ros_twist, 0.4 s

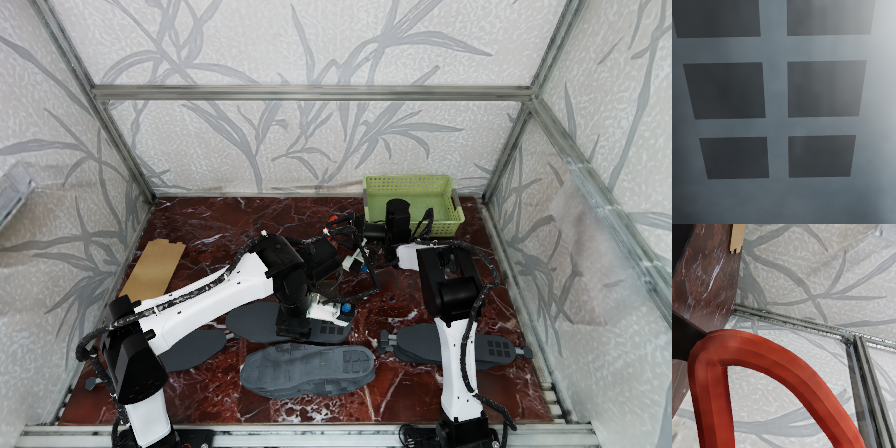R 480 -50 141, 13 99 -5, -22 8 97, 56. L 209 12 162, 1 -7 -100, -99 13 -1, 65. Camera -124 -59 888, 64 0 -76, 0 -100 0

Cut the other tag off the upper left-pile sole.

right_twist: {linear: {x: -0.002, y: 0.000, z: -0.002}, angular: {x: 0.00, y: 0.00, z: 0.00}}
right_gripper: {position: 0.015}
left_twist: {linear: {x: -0.109, y: -0.091, z: -0.007}, angular: {x: -0.04, y: 0.01, z: 0.16}}
left_gripper: {position: 0.024}
